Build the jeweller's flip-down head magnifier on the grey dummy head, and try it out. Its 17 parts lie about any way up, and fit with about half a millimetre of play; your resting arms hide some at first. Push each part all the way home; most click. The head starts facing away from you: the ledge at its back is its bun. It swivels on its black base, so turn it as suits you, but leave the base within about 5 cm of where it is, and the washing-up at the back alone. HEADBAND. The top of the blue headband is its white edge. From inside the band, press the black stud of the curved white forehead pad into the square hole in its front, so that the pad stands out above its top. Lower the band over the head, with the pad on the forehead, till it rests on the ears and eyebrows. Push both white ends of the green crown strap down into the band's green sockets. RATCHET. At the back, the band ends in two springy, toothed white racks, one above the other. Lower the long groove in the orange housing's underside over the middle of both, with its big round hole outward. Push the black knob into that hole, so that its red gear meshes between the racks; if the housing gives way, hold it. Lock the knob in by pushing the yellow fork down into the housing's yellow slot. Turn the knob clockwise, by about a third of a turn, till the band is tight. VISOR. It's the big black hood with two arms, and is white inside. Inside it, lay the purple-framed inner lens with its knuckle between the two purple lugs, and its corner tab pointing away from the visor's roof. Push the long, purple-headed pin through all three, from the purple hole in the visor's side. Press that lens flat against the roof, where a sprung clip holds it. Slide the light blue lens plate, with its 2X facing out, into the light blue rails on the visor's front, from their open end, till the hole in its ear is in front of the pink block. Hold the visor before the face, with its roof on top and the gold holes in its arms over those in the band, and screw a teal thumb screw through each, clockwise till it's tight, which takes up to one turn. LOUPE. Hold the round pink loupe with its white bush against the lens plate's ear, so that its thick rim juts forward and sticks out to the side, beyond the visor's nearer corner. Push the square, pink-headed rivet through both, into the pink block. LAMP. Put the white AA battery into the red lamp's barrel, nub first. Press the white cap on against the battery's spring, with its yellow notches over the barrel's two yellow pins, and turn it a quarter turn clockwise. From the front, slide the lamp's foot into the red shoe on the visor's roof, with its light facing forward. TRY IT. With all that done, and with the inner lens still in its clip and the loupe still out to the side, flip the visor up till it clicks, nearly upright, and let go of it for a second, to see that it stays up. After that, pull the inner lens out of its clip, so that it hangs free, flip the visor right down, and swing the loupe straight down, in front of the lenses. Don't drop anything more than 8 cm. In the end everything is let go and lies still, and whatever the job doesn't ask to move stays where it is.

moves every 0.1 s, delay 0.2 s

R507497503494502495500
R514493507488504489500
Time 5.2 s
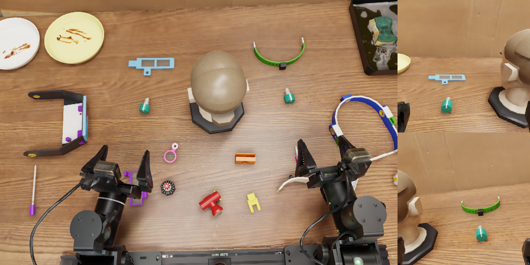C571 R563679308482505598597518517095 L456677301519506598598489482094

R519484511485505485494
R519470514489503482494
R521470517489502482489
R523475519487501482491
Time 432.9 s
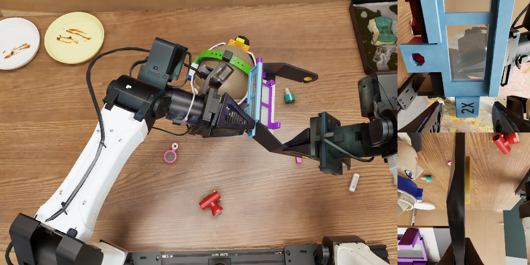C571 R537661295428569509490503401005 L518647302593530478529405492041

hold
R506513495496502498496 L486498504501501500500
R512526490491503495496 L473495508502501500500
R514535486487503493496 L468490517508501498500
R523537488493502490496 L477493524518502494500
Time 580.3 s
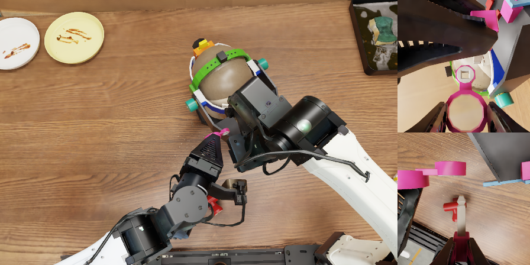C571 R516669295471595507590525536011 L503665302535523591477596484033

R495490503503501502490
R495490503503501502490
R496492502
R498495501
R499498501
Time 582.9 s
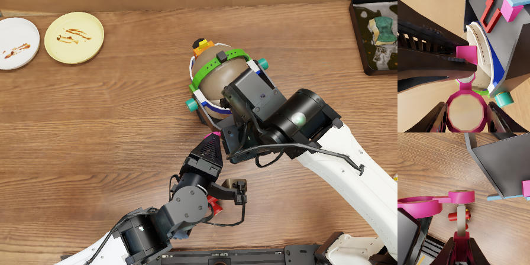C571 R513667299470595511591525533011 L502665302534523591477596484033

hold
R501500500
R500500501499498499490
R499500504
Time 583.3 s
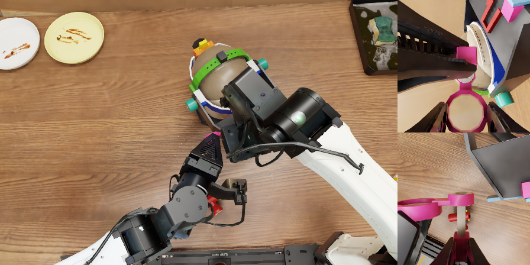C571 R513667299470595511591525533011 L502665302534523591478596484033

R498500507
R497500508
R498500506
R498500507
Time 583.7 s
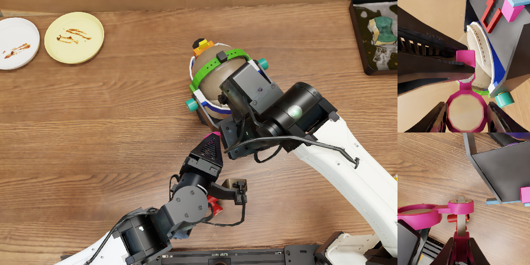C571 R512667301470595510591525534011 L502664302534523591478596484033

R498500507
R497500508
R497500507
R499500504
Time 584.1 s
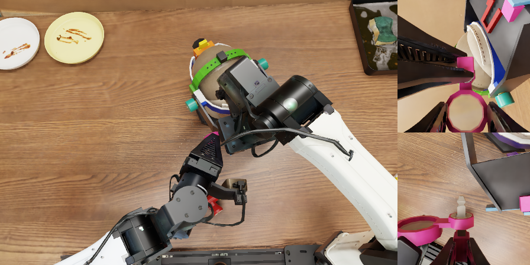C571 R511667303471595510591525534011 L502664302534523591478596484033

hold
hold
hold
L499501500500500500514
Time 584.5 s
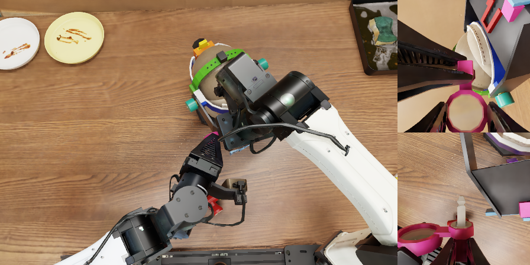C571 R511667304471595510591525534011 L502664302534523591478596484033

L499501500500500500514
L499501500500500500511
hold
hold
hold
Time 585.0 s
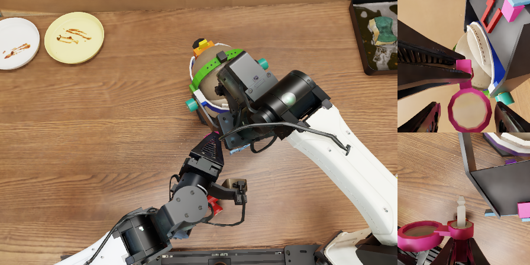C571 R511667305470595510591525534011 L502664302534523591478596484045

L498500496
L496499492
L495498489
L494498489
L493499491
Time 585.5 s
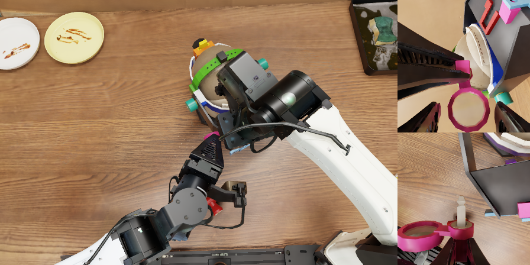C571 R511667305470595510591525534011 L502664301536523590477596484045

L492500492500497499500
L492501493500497499500
L492501493500496499500
L492503494500497500500
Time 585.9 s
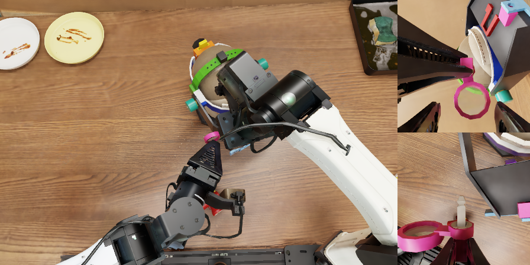C571 R511667305470595510591525534011 L502663298537523590477596485045

L493504497499497500500
L494504499499497500500
L495505500499497500500
L496503500
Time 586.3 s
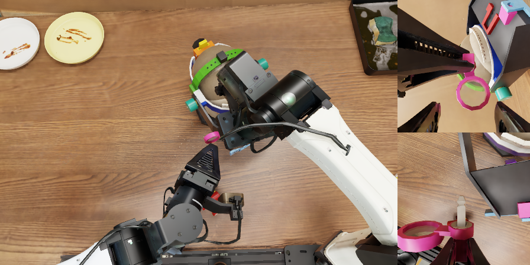C571 R511667305470595510591525534011 L501662296537523590477596485045

L496503500
L497503500
L497503500
L498503500
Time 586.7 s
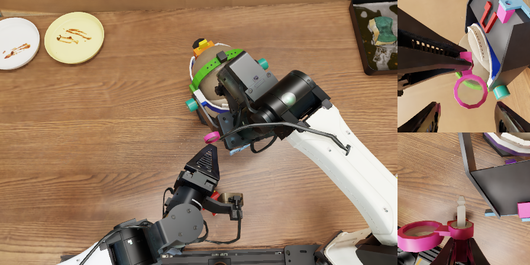C571 R511667305470595510591525534011 L500662296536523591477596485045

L498503500
L499503500
L500502500
hold
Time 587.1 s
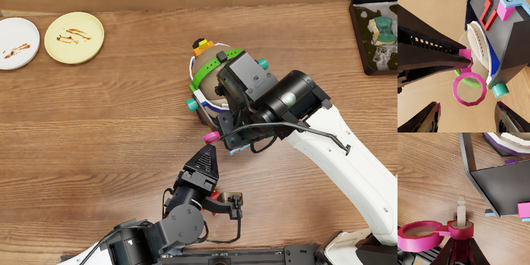C571 R511667305470595510591525534011 L500663296534523591478596484045

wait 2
R513507495503498497490 L491501502500506499500
R526513491505496494490 L483501504500512498500
R530513490506495493490 L483499504501514498500
R534509492510495493490 L496502497500519496500
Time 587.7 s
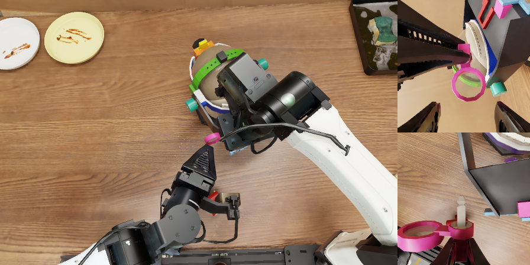C571 R511668304471595509591524534011 L499663296535523591478596484045

R537511493512494492490 L504508490498523495500
R535512493510495491490 L507510489497522496500
R536514493509494490490 L511510486495522494500
R537517492510494490490 L513509484494522491500
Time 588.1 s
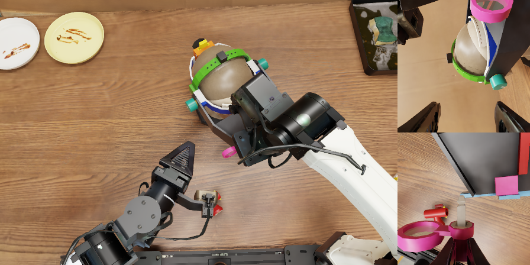C571 R522674299477597512590516542011 L490664297546520587484598486045

R534516492509494491490 L512511484493519491500
R522520504508496492490 L514511483490518489500
R510528517507497494490 L514511483487518486500
R507525514504498494490 L511508487489514489500
